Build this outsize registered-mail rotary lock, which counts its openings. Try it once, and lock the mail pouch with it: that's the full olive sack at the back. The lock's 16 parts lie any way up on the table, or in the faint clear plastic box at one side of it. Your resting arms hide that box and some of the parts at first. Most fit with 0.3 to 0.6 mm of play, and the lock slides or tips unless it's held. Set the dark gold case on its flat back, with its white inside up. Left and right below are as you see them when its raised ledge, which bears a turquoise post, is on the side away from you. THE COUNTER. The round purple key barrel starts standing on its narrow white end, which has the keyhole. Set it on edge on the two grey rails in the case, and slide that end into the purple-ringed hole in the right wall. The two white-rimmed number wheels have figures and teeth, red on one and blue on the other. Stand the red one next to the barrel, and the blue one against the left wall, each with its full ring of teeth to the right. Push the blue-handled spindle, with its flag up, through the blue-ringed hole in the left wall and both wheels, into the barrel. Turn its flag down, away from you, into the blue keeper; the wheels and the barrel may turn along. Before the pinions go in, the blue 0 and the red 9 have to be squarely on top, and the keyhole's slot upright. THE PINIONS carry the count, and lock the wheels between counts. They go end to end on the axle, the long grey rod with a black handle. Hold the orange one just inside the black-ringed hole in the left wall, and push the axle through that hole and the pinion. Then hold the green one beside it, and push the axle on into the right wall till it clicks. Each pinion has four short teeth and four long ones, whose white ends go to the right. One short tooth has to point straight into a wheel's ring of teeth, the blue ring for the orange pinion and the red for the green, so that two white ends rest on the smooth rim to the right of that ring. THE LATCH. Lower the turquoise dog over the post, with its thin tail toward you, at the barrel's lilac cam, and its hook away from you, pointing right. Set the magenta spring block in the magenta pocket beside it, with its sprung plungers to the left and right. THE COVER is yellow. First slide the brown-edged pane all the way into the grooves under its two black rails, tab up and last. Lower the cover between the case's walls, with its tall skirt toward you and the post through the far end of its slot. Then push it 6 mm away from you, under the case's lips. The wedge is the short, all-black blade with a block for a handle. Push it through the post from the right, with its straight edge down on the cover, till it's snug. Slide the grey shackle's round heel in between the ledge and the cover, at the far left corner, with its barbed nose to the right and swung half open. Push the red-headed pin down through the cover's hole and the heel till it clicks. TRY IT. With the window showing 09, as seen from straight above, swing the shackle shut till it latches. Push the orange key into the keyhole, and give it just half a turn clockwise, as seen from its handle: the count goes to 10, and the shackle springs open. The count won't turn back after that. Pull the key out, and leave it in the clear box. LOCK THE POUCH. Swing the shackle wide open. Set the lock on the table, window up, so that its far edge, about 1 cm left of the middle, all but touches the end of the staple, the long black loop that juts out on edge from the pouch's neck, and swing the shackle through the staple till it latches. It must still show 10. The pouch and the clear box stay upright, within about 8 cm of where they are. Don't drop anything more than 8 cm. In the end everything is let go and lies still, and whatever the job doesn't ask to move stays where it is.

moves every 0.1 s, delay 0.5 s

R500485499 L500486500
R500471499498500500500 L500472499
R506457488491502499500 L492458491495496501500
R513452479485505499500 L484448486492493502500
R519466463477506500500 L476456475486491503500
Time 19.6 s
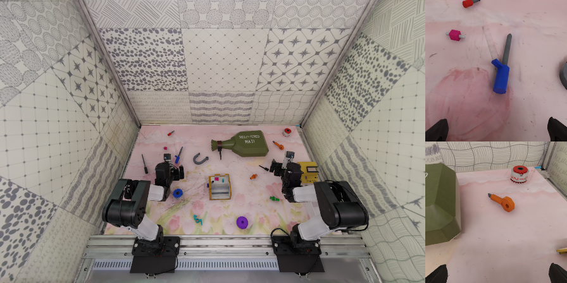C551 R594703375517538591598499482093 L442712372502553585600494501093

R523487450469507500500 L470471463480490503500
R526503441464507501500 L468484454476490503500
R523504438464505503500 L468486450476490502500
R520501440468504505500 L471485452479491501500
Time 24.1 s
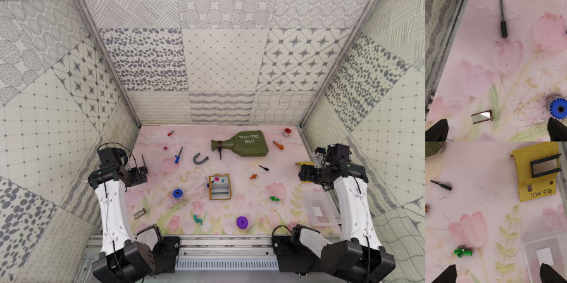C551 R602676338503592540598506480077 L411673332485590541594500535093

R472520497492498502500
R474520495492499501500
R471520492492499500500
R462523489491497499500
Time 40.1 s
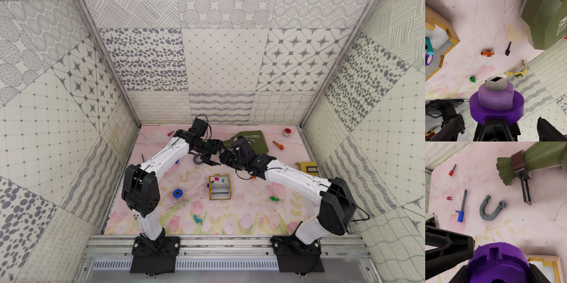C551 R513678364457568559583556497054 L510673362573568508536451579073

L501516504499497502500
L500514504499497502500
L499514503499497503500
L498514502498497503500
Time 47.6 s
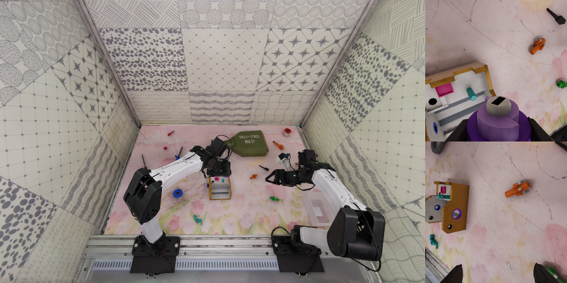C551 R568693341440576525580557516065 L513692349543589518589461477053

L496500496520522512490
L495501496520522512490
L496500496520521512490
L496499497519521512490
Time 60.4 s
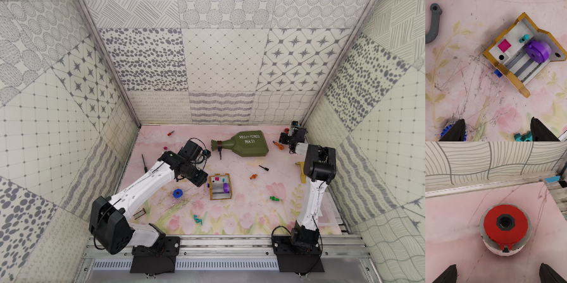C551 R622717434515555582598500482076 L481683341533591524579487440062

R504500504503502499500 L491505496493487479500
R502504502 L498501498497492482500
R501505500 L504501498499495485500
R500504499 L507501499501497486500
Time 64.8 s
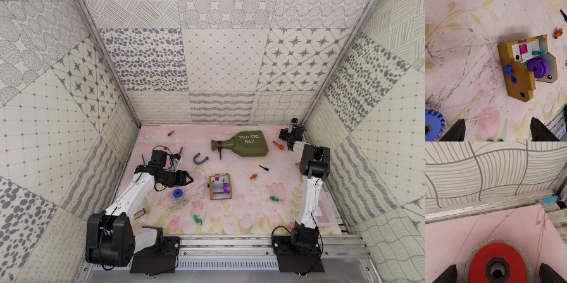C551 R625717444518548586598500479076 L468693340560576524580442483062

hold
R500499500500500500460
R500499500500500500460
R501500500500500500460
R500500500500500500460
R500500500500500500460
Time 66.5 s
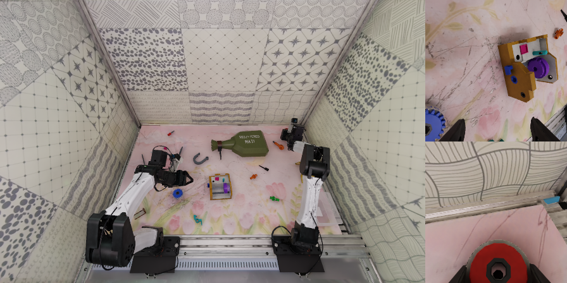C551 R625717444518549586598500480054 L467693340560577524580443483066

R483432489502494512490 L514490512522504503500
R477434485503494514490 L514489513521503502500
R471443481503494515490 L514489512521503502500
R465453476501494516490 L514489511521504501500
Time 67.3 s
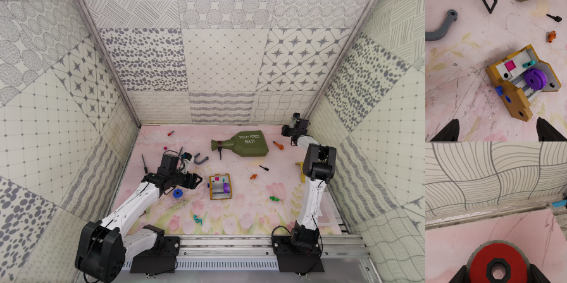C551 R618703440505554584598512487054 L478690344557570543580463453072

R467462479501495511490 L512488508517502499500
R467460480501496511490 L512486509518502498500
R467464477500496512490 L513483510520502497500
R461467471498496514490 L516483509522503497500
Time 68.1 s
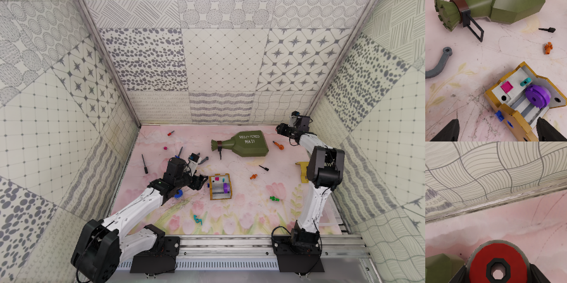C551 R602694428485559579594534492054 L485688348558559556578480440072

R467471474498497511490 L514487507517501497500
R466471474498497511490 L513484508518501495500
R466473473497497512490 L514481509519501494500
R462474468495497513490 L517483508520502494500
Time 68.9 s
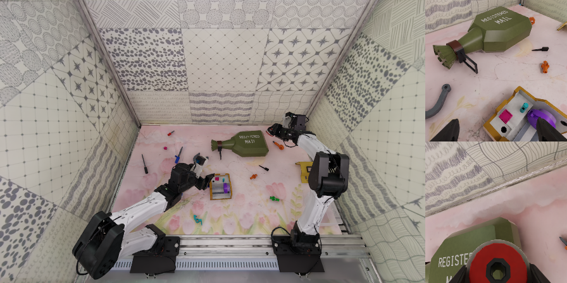C551 R584686416468562572586551494054 L493685351563541566574496433072

R468477472496497510490 L513480504518501492500
R468477471495497510490 L512477504518500491500
R468479470494497511490 L513473504520500489500
R464480465492497512490 L516476503521501489500
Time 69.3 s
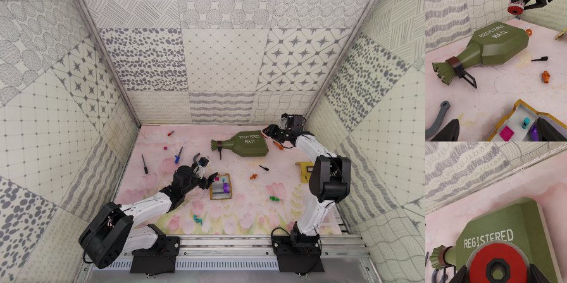C551 R573683409459563566580559493054 L497684353565529570572503431072

R470481470494497510490 L511479501517501491500
R469481470494497510490 L505477498513500492500
R469481469493497510490 L500476496510499492500
R464481465491497511490 L500483495507500494500
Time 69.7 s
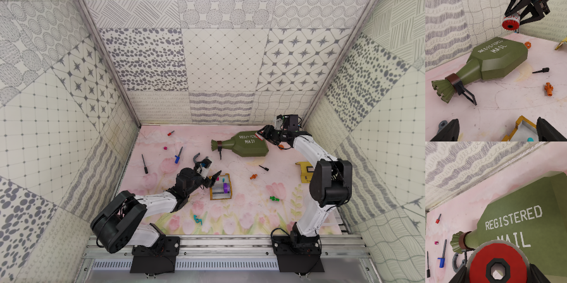C551 R563679403452563561575566491054 L502682356567517572572509431072

R470482470493497510490 L500489495505500496500
R470483469492498510490 L500493495503500497500
R470484468491498510490 L500495496
R465484464489497511490 L500497498
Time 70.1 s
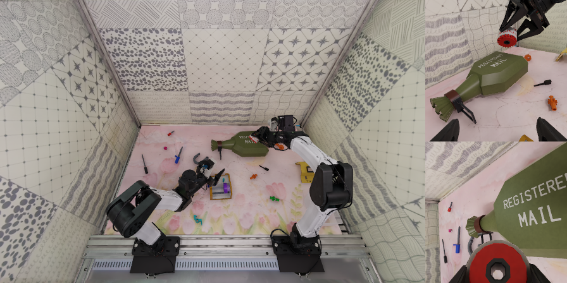C551 R554677396445564554570571487054 L505680357568506573572513432072

R471484469492497509490 L499498499
R471485469491497509490
R471486468490498510490
R466486465488498511490
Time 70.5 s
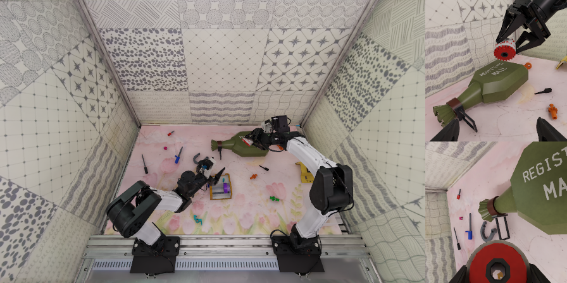C551 R544675389439564546564575482054 L505677356568502573572514432072

R473485469491498509490
R473487470490497509490
R476489471489498509490
R475490471488498509490
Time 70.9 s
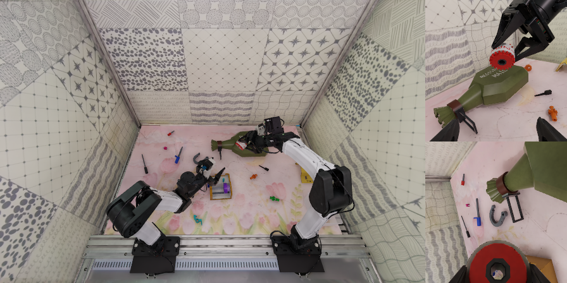C551 R534675382433564537560577476054 L505677356568501573572514432072

R477491473489497508490
R482496476490497507490
R487501481490498506490
R490504484491498505490
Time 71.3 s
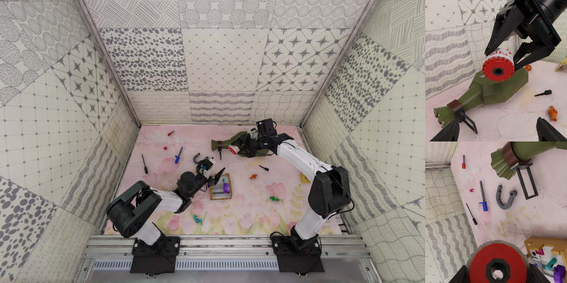C551 R524674375427563528555578469054 L505677356568501573572514432072

R491506485492498504490
R491508487492498504490
R492509488493498504490
R492507489493498504490
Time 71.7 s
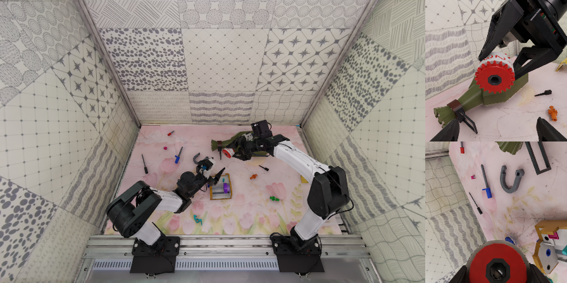C551 R518673370423561521551578463054 L505677356568501573572514432072

R491506489494497504490
R492503491496497504490
R494501492498498503490
R496499493499498503490
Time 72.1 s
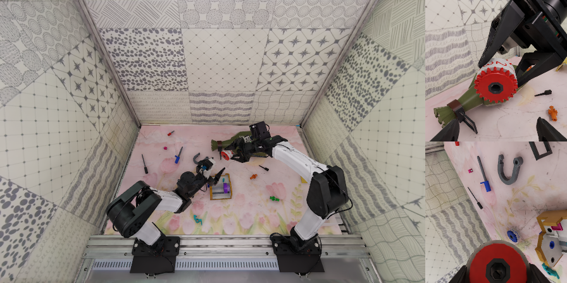C551 R516676368422560516550576458054 L505677356568501573572514432072

R496499493499498502490
R496499493
R497499494
R498499494
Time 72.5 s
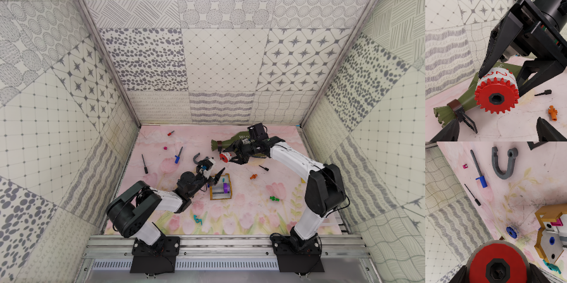C551 R515678366421560512549574454054 L505677356568501573572514432073

R499499496
R499497498
R499496499
R500496500
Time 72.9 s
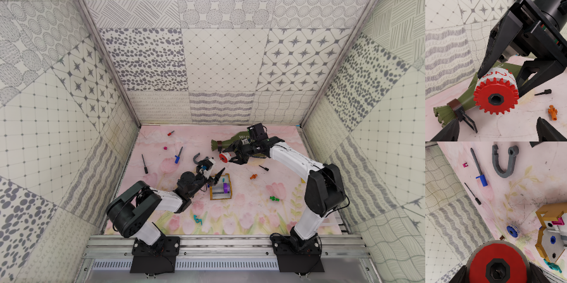C551 R514678366420559511549574454054 L505677356568501573572514432073

R500496500
R501496500
R501496500
R501496500
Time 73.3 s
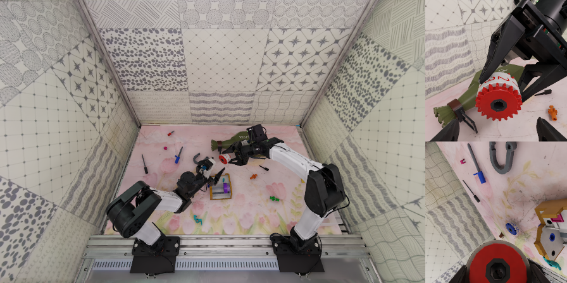C551 R514678365420559510549574454054 L505677356568501573572514432073

R501497500
R501497500
R501497500
R501497500
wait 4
L505499505
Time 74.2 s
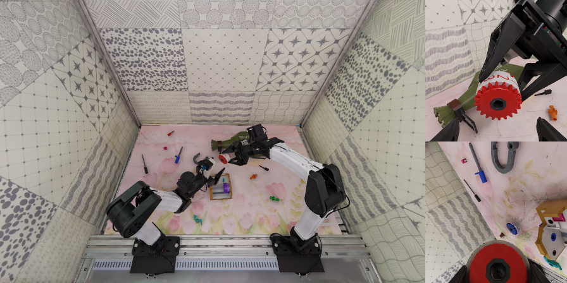C551 R514677365420558510548575454054 L505677356568501573572514432073

L509499509501501500500
L512499512
L513499514
L512499512
L512499510501501499500
L512500509
L511500508
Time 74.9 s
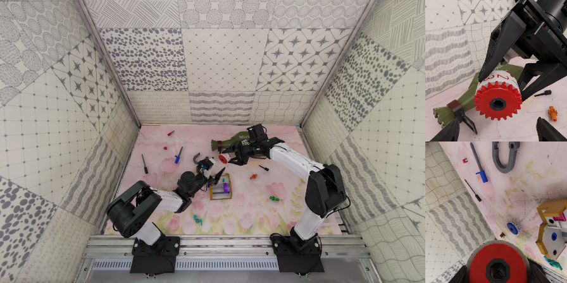C551 R514677365419558510548575455054 L506677357568501573572514432073

L509497508
L508497508
L507498508
L506499506
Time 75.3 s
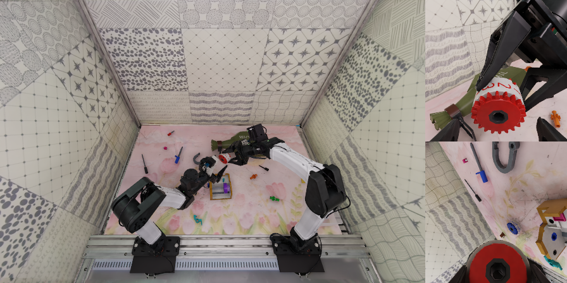C551 R514677365419558510548575455054 L508677359569501573572514432073

L505499505
L504499505
L504499505
L504499505
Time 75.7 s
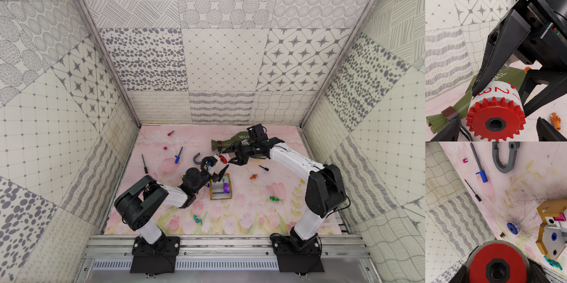C551 R514677365419558510548575455054 L510677361569501572572514432073

L503499504
L502498503
L501498501
L500498501
hold
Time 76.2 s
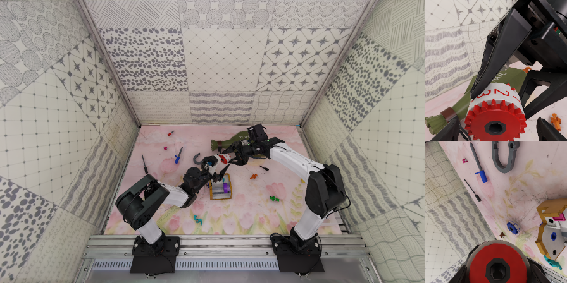C551 R514677364420559510549575455054 L511677361569501572572514432073

hold
hold
hold
L500501500500500501460
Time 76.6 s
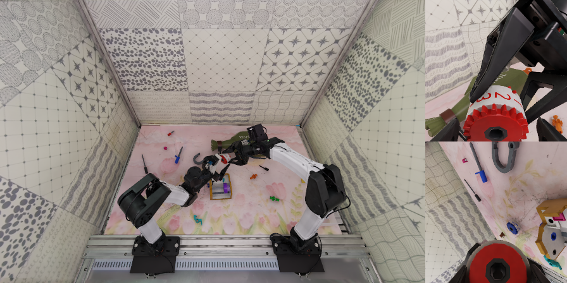C551 R514677364420559510549575455054 L511677362569500572572514432073

L500500500500500501460
L500500500500500501460
L501500499500501501460
L501500499500501501460
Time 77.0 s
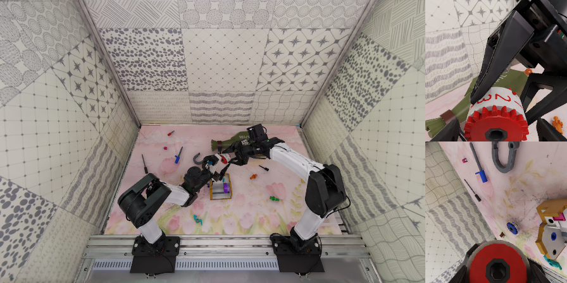C551 R514677364420559510549575455054 L511677362569500572572514432073

L501500499500501500460
hold
hold
hold
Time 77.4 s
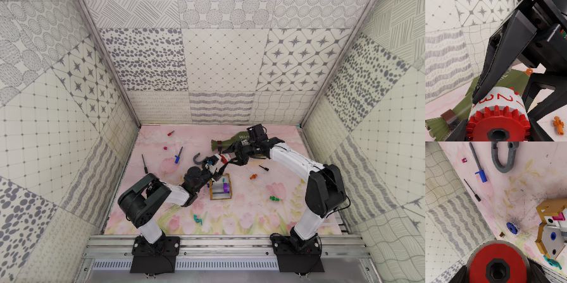C551 R514677364420559510549575454054 L511677362569500573572514432054

hold
R500500500500500500516
R501499499500500500516
R501499499500500500514
L499498501
L498497502
L498497501
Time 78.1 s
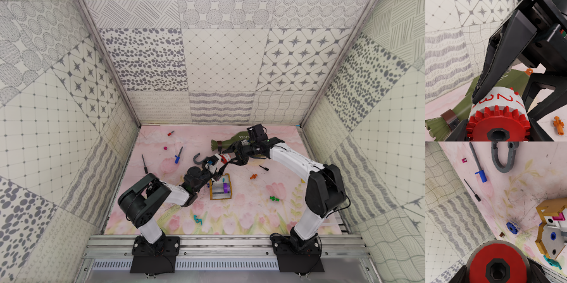C551 R514677364420559510549575454054 L511677362569500573572514432054

L499497501
L499497501
L499497501
L499497501
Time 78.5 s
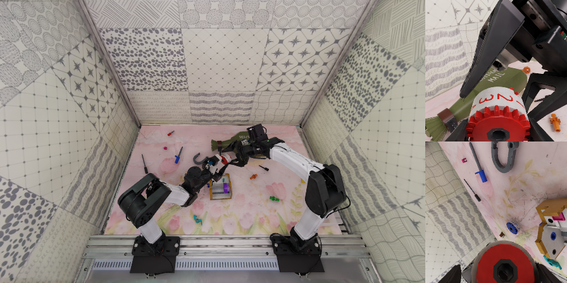C551 R514677364420559510549575455068 L512678361570501571571514431054

L499497501
L499498501
hold
hold
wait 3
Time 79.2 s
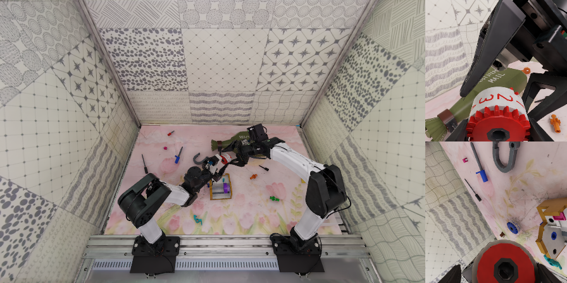C551 R514677364419558510549575455068 L512677361570500571571514431054

hold
R505498500 L500501501495499496490
R511494500 L500500502490499491490
R517488498501501500500 L500500502486498488490
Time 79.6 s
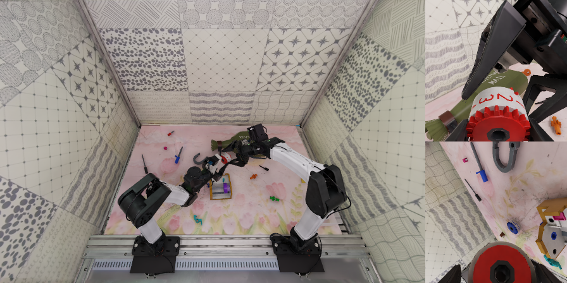C551 R514677364420558510549575455068 L511677362570499572571514431054

R521483499503502500500 L501500502485498488490
R521482498503502500500 L502501501486499489490
R514489498 L502501500489500493490
R505500496506505499500 L502501499488499491490
R499506495512509498500 L502500500485499489490
R498507496517515499506 L501499500483498486490
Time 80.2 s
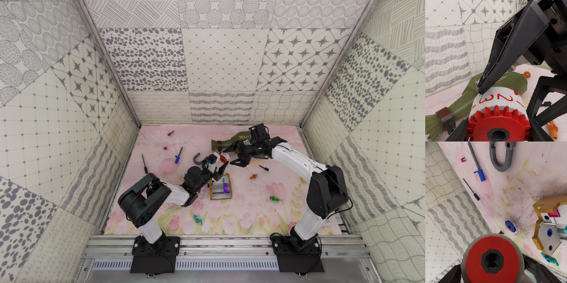C551 R518675364420559511549575455068 L511676363568499574574501432054

R495502503521518501506 L501498501482498484490
R495498512522521505500 L500496499487498488490
R497497517522523508500 L501495498492499492490
R497495518521524512500 L501494498496500496490
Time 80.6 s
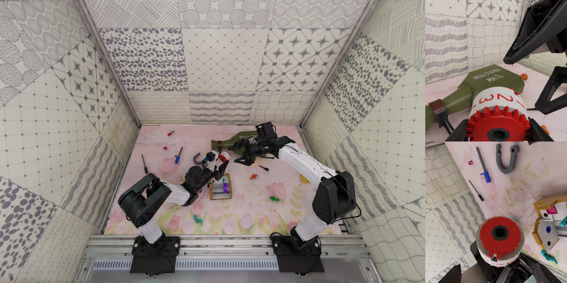C551 R522673361421559517548577457068 L511677363567502575574487434054

R497491517521524515500 L501493498498500497490
R498486518517519513500 L501492498
R500481519513514510500 L501492497
R502479519510510508500 L500493498
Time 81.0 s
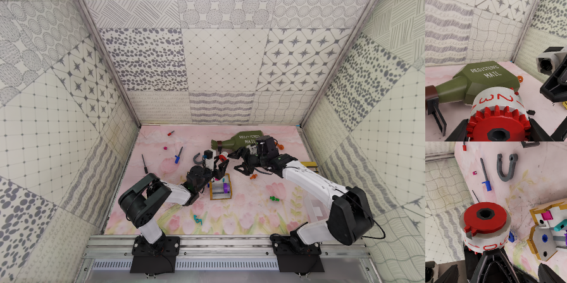C551 R520676356424554536542583465073 L511679364565504576573470439054

R502485513507507505500 L500495499
R502492509504505504500
R502496507502505502500
R501498505501503502500
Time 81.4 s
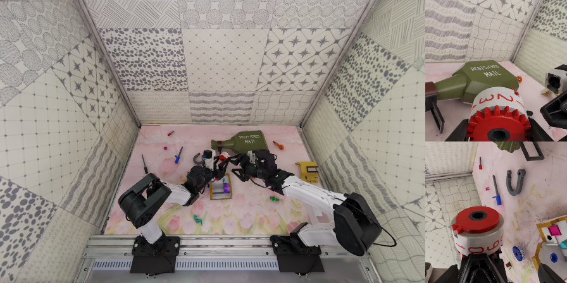C551 R519678357426542553531591471073 L511678364565504576573467440054

R501500503
hold
R500503500
R500503500
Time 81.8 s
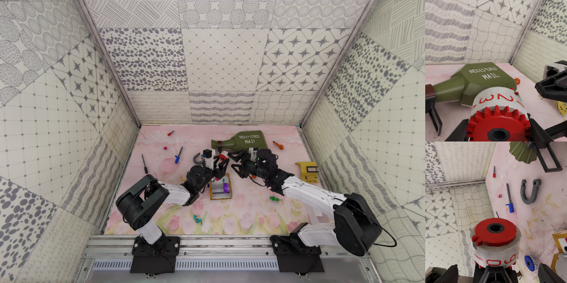C551 R519674359427536558526593474073 L511677363565504576573467440054

R500503500
R500503500
R500503500
R499503500
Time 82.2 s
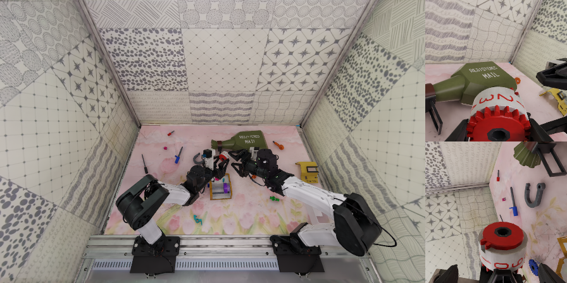C551 R519673360428535560524594475073 L511677363565504576573467440054

R499503499
R499503499
R500502500
R500502500
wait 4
R495504504
R491506507500501500500
R489506509
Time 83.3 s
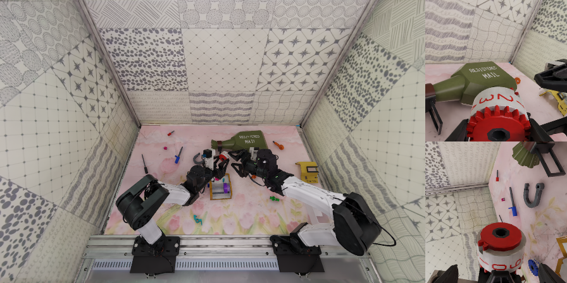C551 R519674360428535560524594474073 L511677363565504576573467440054

R488498509502501503500
R492489508504501504500
R492488509503501503500
R491489509503501503500
R490490510503501503500
R491491508503501502500 L501499499
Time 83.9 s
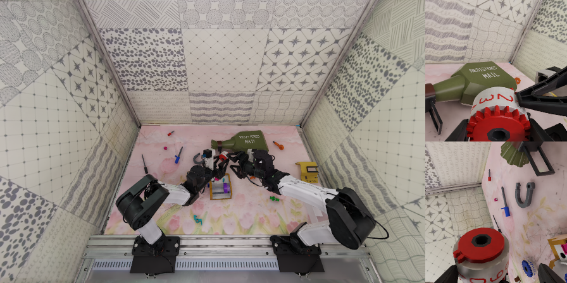C551 R517680361428539558527592471073 L511677364564504577573467441054

R493491508502501502500 L501499499
R493491507 L501499499
R494492507
R495492505
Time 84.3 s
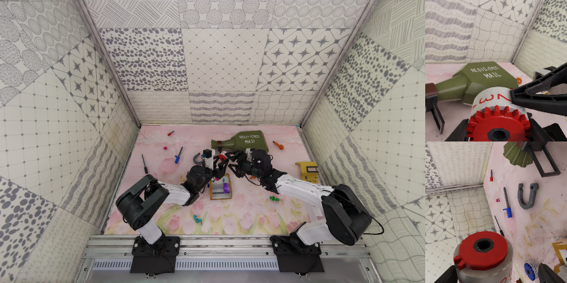C551 R516680363428537559525593472073 L511677364564505577573467441054

R496491504
R497491504
R497491504
R497491504
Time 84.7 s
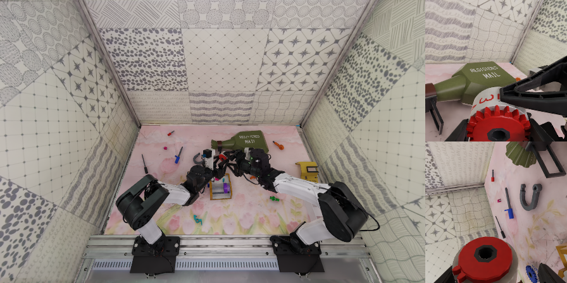C551 R514680364428537559525593473074 L511677363565504576573467440054

R497492503
R498495502 L500503500
R499497501 L500504500
L500504500
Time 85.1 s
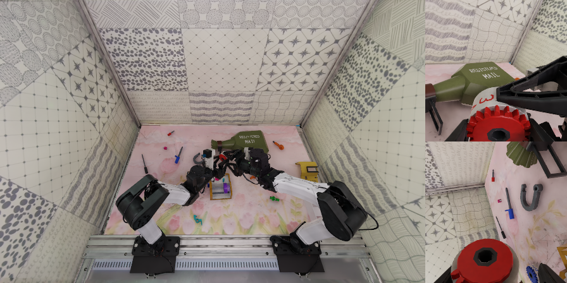C551 R514679364428536559525593473074 L511677363565504576573467440054

L500504500
L500503500
L500503500
L500503500
